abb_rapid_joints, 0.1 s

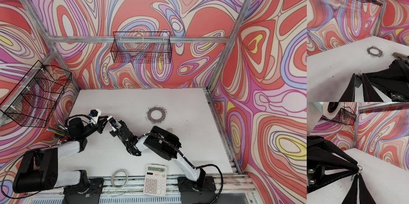R joints 62 132 70 62 22 -8, 338 186 133, 77 64 -1, 63 -76 13, 2. L joints 4 78 21 41 43 11, 345 213 151, 75 -63 -21, -64 -77 2, 14. Camera -121 -65 873, 63 -1 -77, -2 -100 0
T_ROB_R: MoveAbsJ [61.8,131.5,69.7,62.4,21.8,-7.6], vmax, fine, tool0;
T_ROB_R: g_MoveTo 1.6;
T_ROB_L: MoveAbsJ [4.3,78.1,20.8,41.0,42.8,10.8], vmax, fine, tool0;
T_ROB_L: g_MoveTo 14.1;

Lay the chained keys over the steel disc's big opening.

T_ROB_R: MoveAbsJ [61.9,131.6,69.8,62.1,23.2,-7.6], vmax, fine, tool0;
T_ROB_R: g_MoveTo 0.0;
T_ROB_L: MoveAbsJ [4.4,77.7,21.7,38.9,43.7,11.4], vmax, fine, tool0;
T_ROB_L: g_MoveTo 14.0;
